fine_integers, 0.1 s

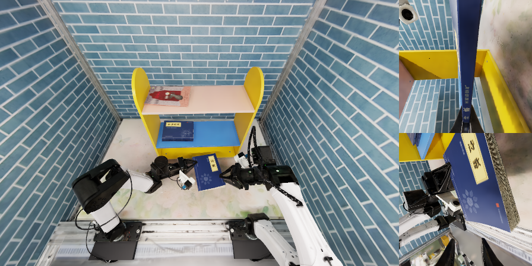R 171 -172 225, 20 74 -64, -24 -60 -77, 30. L 285 -43 140, 38 -91 -14, -7 12 -99, 5. Camera -57 -58 801, 64 -1 -77, -1 -100 1
17117,-17221,22454,-22364,3783,-994,2985,28472,-4276,14023,-4471,21523,-18813,521

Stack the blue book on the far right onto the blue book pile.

19373,-16116,24949,-22093,5971,-2156,3838,27658,-2400,16281,-5438,20745,-18380,0
